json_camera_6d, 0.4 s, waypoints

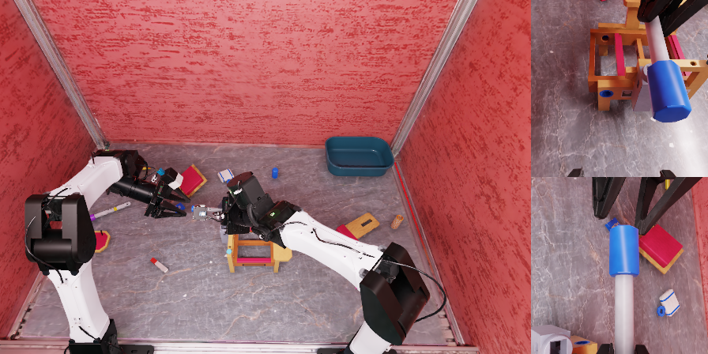R -116 88 807, -61 1 80, 4 -100 4, 10. L -229 83 852, 86 39 33, -5 71 -70, 41. Camera 872, 2 -63 -78
{"right": {"position": [-0.116, 0.088, 0.807], "rotation": [-0.794, -0.059, -0.605, 0.042, -0.998, 0.041], "gripper": 0.010}, "left": {"position": [-0.229, 0.083, 0.852], "rotation": [0.513, -0.584, -0.630, -0.052, 0.711, -0.701], "gripper": 0.041}}

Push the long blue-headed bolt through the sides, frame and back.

{"right": {"position": [-0.110, 0.091, 0.829], "rotation": [-0.800, -0.030, -0.600, 0.047, -0.999, -0.014], "gripper": 0.000}, "left": {"position": [-0.226, 0.076, 0.835], "rotation": [0.489, -0.589, -0.644, -0.045, 0.720, -0.692], "gripper": 0.042}}
